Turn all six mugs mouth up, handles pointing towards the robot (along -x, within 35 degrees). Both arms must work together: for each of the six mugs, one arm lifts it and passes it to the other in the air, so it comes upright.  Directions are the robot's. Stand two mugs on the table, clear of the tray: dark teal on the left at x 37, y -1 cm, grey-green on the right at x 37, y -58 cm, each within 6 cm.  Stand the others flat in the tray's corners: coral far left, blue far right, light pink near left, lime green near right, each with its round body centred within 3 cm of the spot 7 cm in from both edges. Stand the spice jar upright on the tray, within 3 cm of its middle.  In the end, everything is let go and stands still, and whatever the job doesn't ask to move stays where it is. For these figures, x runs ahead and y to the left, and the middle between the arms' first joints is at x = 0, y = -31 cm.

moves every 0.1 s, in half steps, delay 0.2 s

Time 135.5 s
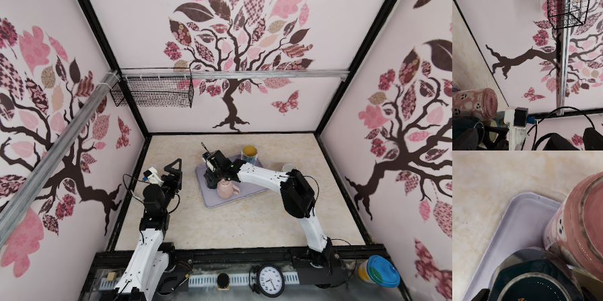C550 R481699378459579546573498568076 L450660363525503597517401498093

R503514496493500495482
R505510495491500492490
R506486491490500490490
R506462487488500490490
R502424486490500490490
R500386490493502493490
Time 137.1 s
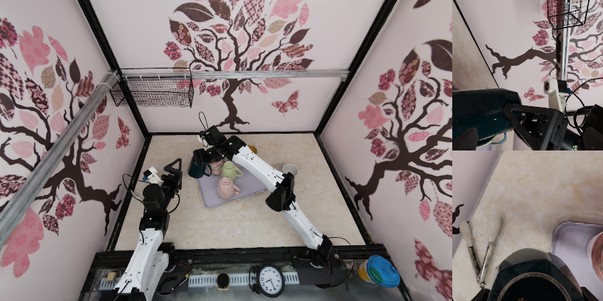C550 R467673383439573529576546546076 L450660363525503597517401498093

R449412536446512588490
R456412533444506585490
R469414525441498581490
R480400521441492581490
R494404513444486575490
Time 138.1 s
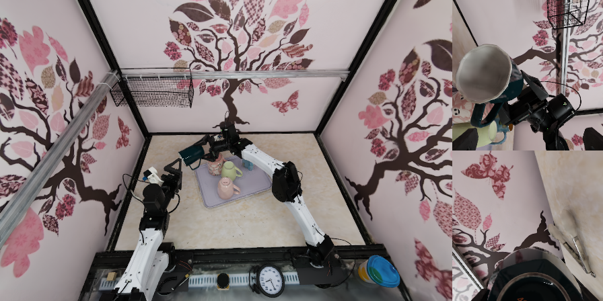C550 R463673394405530500529590468076 L450660363525503597517401498093

R496428479504488523490
R499426484509492520490
R500424488515492519490
R500426490515494519490
R500426490515494517490
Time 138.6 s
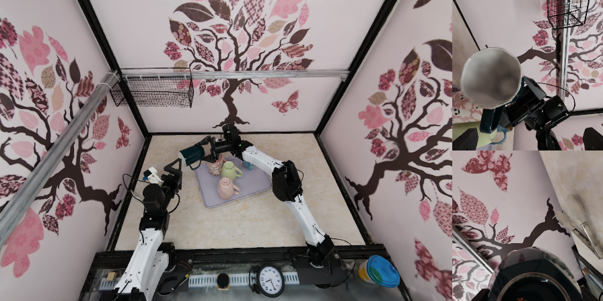C550 R463673393403523494523588458076 L450660363525503597517401498093

R500428490515494517490
R501432492516496515490
R503436494514496513490
R503444494512498510490
R503454494509500508490
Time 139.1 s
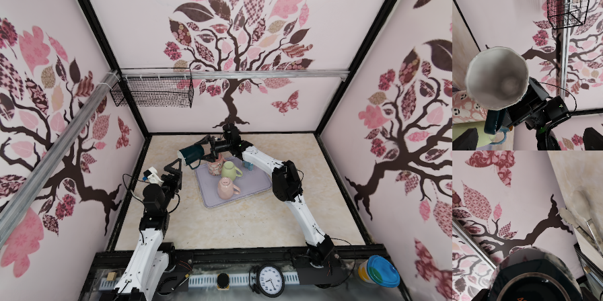C550 R463670393402519492521589460076 L450660363525503597517401498093

R501466496507500505490
R502486500
R501508504
R499520506496502497490
R497522504495502495490
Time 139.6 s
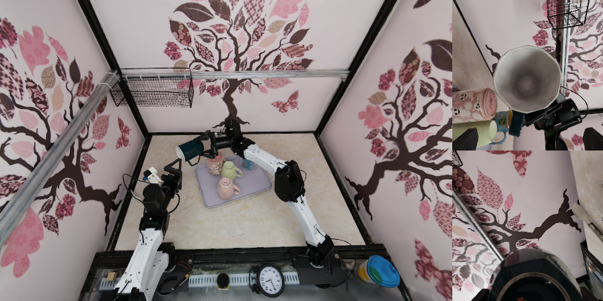C550 R463661391401514491516593466076 L450660363525503597517401498093

R497520504495502495490
R499520506495502495490
R499518506
R499518506
R497514506
R497512506
R497510506
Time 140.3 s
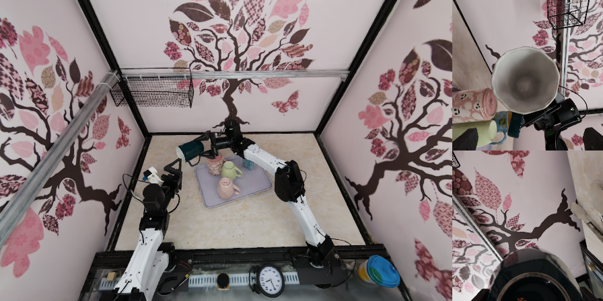C550 R463662391402515491517592464076 L450660363525503597517401498093

R497508506
R497508504
R497508504
R500508502
R500504502
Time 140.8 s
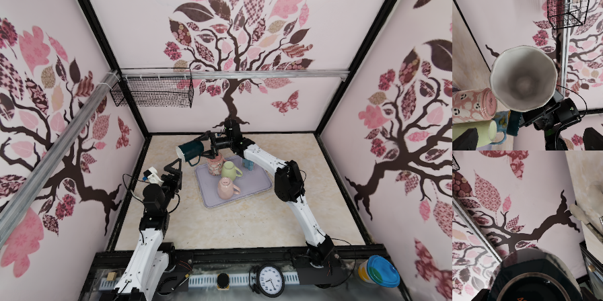C550 R463663392402516492518592464076 L450660363525503597517401498093

hold
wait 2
L499492508506500501500
L499484514510500500500
L500484535512500500500
L499488553510500500500
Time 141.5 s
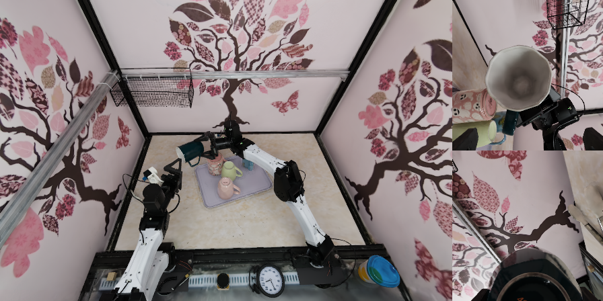C550 R463664392402516492518591463076 L450659363525502597517401498093

L500494565508500499500
L504492568508498499500
L509484561510500500500
L514476557512500500500
L514478547510500500500
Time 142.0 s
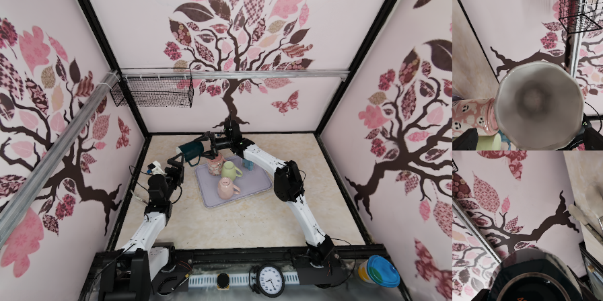C550 R463664392402516492518591463076 L450664375526506596516401502093

L513486539508498501500
L508488526506498501500
L505490519
L500492510
L501494506
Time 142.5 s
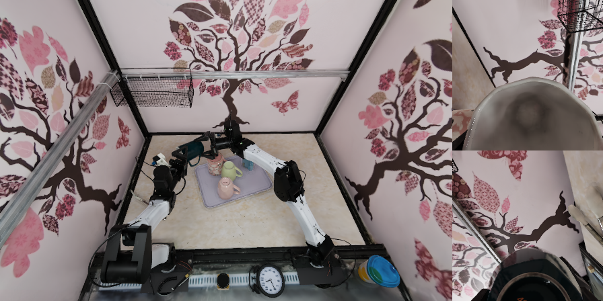C550 R463664392402516492518591464076 L453663383527504596517401500093

L500496502
L500496502
L500496502
hold
hold
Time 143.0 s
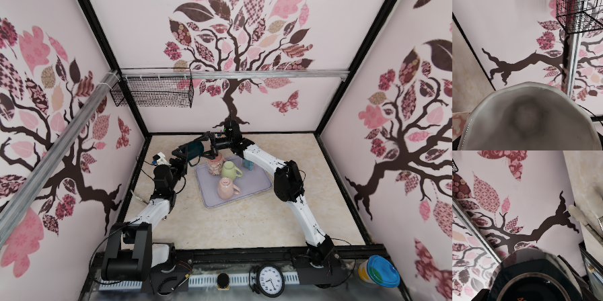C550 R463664392402516492518591464076 L453663384527503596517401499093

hold
hold
hold
hold
hold
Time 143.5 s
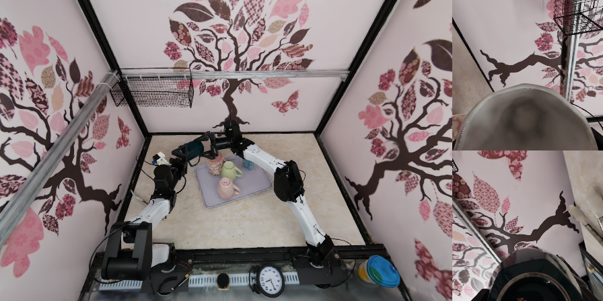C550 R463664392402516492518591464076 L453662384526502597517401498093

L502502500498500500470
L502502500498500500470
L502498500500500500481
L502498498500502500480
L502500498500502500480
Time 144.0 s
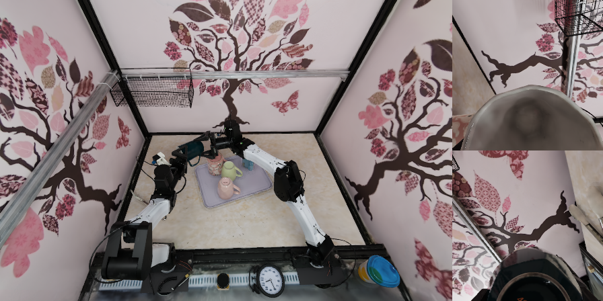C550 R463663392402516492518592464076 L453662384525503597517401498083

R500502500500500500518
R500502500500500500518
R500504500500500500515
R500510500 L500490500
R500510500 L500490500
R500510500 L500490500
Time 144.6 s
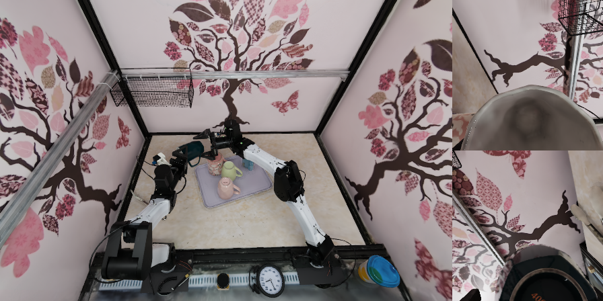C550 R463662392401515492517592466092 L453664384525504597517401500083

R516504503 L500490500
R530500505 L500490500
R554498504498500500500 L497506504497498508490
R577492504498500500500 L492518509491494515490
R599492514514506492500 L485534516482492531490
R608492523528512489500 L478542522476490544490
R578502516548510480500 L471542525469490557490
R545518508560508472500 L467542525466492567490
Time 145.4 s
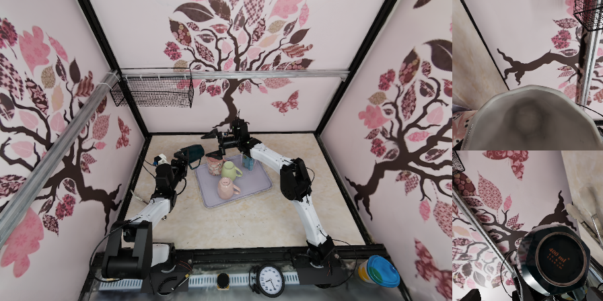C550 R474662394401515493517593467092 L453670385525515596525404509083

R522536504566506463500 L465546514461496572490
R516546499567506457500 L465552504456500575490
R521540498570502452500 L463554489452506577490
R527530497572500450500 L461554479450510576490
R532524494575494446500 L461548469448516574490
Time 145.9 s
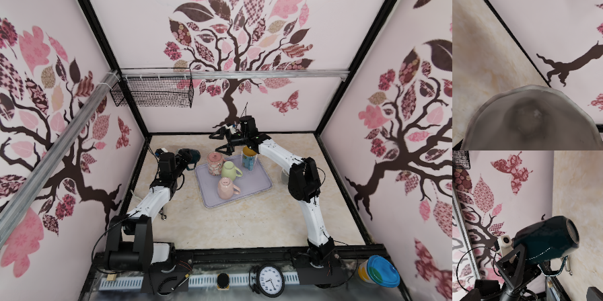C550 R482663398404526504526597499092 L448676389514540591556421527084

R536528490573490444500 L460542460448518572490
R539532487570484439500 L463536455449522568490
R542538483566480437500 L466530453450524564490
R546540480563476434500 L466528453453524557490
R551544475559472431500 L468526454456522553490
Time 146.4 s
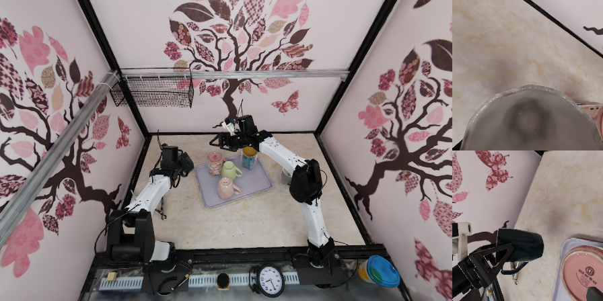C550 R486666398414548518550574546092 L443684384498569572587465536084

R554542473555468431500 L471526466468518543490
R554540471553464430500 L477526482478514535490
R550538472549462434500 L480540486486508524490
R547540474544462437500 L484552489491502517490
R534546480534468447500 L486558487492498511490
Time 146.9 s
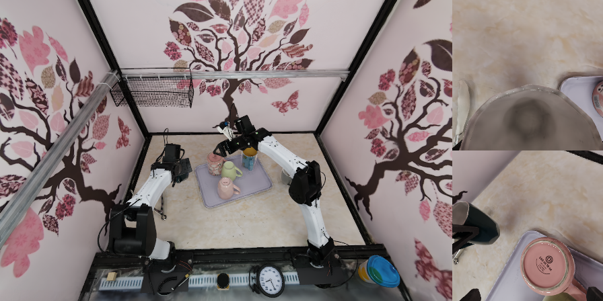C550 R491672396430567525556531576092 L440689380490580558596493527084

R521552485524476456500 L487562483492498509490
R513554486512484468500 L488550486492496509490
R508558487501492474500 L488534490495496507490
R512556488494496479500 L487518494497496508490
R514554488491500482500 L487512494499496508490
